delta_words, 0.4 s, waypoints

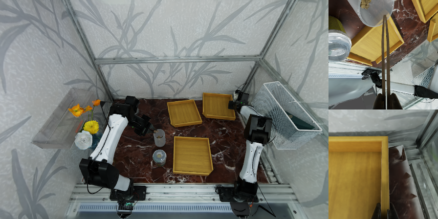R 531 832 742, 15 65 74, 98 -2 -18, 9. L -76 628 381, 65 76 5, 49 -47 74, 8. Camera 888, -3 76 64, 100 3 0

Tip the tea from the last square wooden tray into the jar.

R left 4 down 33 near 12 tipnear 4 ccw 2 tipleft 1 close 9 L left 1 away 1 tipaway 0 close 8
